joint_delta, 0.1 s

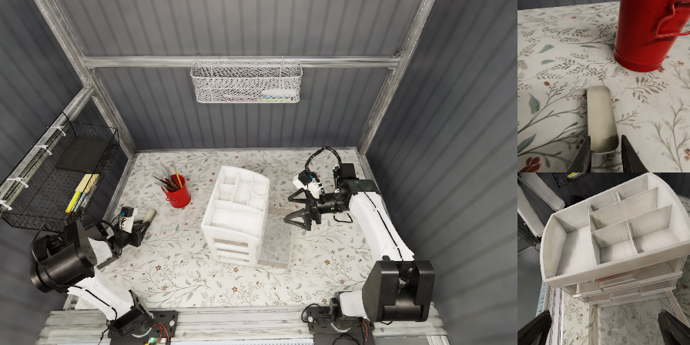R joints -2 80 67 -64 -65 -54, 261 -155 245, 10 91 -40, 91 -25 -34, 96. L joints 36 101 27 30 47 35, 339 395 23, 82 -32 -48, -36 -93 1, 28. Camera -118 -56 886, 63 -1 -77, -2 -100 -1

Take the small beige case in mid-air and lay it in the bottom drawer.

R496505540434460645479 L498463504445505497472
